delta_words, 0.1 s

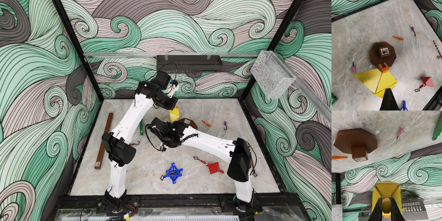R 31 673 471, 10 61 78, -94 -20 27, 13. L 43 585 535, 48 80 35, 80 -24 -55, 0. Camera 876, 0 76 65, 100 -1 0

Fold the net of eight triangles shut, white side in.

R right 4 up 10 away 4 tipaway 4 cw 1 tipright 8 close 13 L right 4 away 5 tipaway 1
